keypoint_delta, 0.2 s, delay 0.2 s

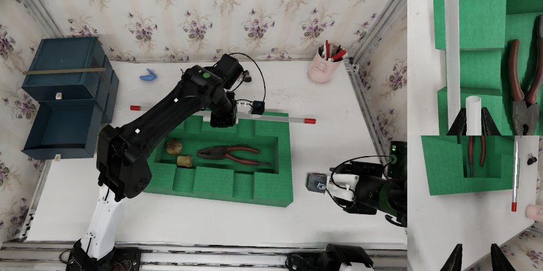R 277 545 172, -19 84 51, 14 -49 86, 32. L 60 641 395, 36 92 13, -11 18 -98, 15. Camera 748, -4 88 47, 100 4 0

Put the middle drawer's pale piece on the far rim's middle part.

R500500500499502496500498504 L500511499497501502496504490
